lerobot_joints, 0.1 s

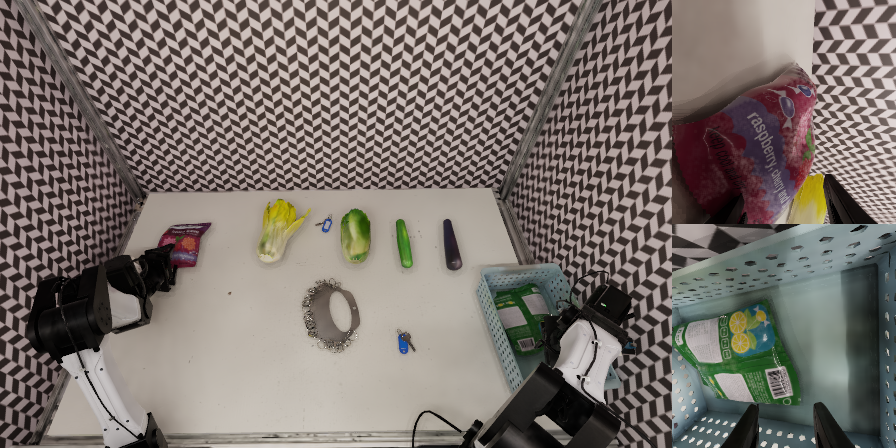R joints -47 75 48 -42 -5 50, 204 -504 87, 29 -22 -93, -95 7 -31, 37. L joints 20 120 48 51 27 -79, 487 400 33, 93 -16 -34, 34 -6 94, 53. Camera -109 -48 883, 64 0 -77, -1 -100 -1
{"right_j1.pos": -46.9, "right_j2.pos": 74.8, "right_j3.pos": 48.2, "right_j4.pos": -41.9, "right_j5.pos": -4.6, "right_j6.pos": 50.0, "right_grip.pos": 40, "left_j1.pos": 19.6, "left_j2.pos": 120.5, "left_j3.pos": 47.8, "left_j4.pos": 51.1, "left_j5.pos": 27.5, "left_j6.pos": -79.2, "left_grip.pos": 57}

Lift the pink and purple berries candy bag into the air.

{"right_j1.pos": -46.9, "right_j2.pos": 74.8, "right_j3.pos": 48.2, "right_j4.pos": -41.9, "right_j5.pos": -4.6, "right_j6.pos": 50.0, "right_grip.pos": 40, "left_j1.pos": 18.3, "left_j2.pos": 121.5, "left_j3.pos": 50.1, "left_j4.pos": 49.0, "left_j5.pos": 25.3, "left_j6.pos": -80.3, "left_grip.pos": 58}
